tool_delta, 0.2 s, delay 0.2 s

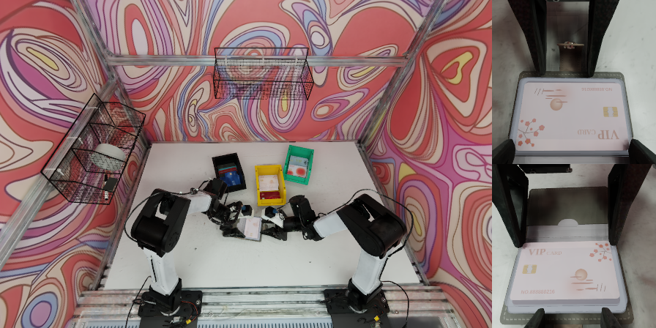R 71 861 389, -86 50 12, 16 3 99, 43. L -8 856 395, 73 68 -12, -14 -1 -99, 84. Camera 878, 0 77 64, 100 0 0

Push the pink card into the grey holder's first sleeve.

R506495496499473498501 L496501498500516500494
